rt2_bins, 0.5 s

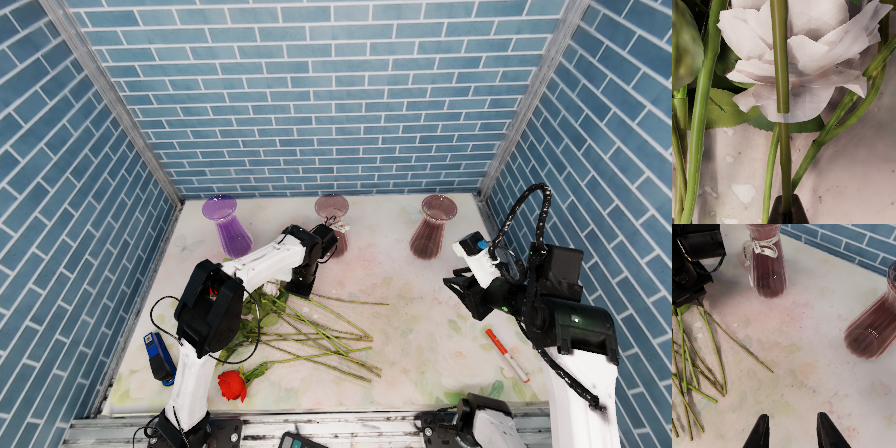R 236 -264 291, 65 45 -61, 57 -82 1, 27. L 344 84 50, 4 17 -98, 97 -25 0, 2. Camera -60 -25 846, 63 0 -78, -2 -100 -2

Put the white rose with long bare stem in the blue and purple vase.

0 128 128 128 128 128 128 184 128 128 132 128 127 128 255
